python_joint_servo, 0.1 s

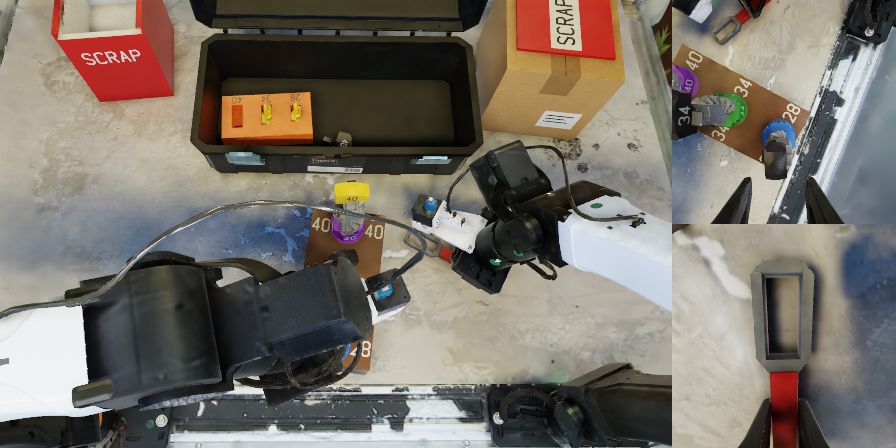R joints 22 84 37 -34 -8 -37, 212 -192 15, 8 19 -98, 87 -50 -2, 16. L joints -76 77 70 -60 -2 -6, 81 14 193, 14 -37 -92, -94 -34 -1, 38. Camera 4 9 721, 35 -2 -94, -1 -100 2
right.servo_j([0.390, 1.472, 0.644, -0.588, -0.138, -0.645])
right.gripper.move(0.016)
left.servo_j([-1.325, 1.336, 1.213, -1.045, -0.043, -0.104])
left.gripper.move(0.038)

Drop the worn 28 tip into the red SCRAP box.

right.servo_j([0.389, 1.472, 0.626, -0.571, -0.120, -0.640])
right.gripper.move(0.000)
left.servo_j([-1.327, 1.314, 1.207, -0.972, -0.061, -0.135])
left.gripper.move(0.037)
